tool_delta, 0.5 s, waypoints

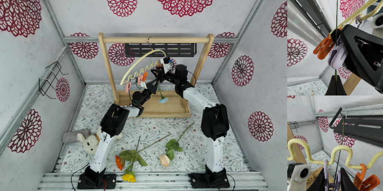R 69 567 684, -81 3 59, 59 10 80, 25. L 92 630 656, 63 -43 65, 32 -62 -72, 1. Camera 891, 0 77 64, 100 0 0

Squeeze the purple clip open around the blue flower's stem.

R498505500500501526514 L501500500500500500499
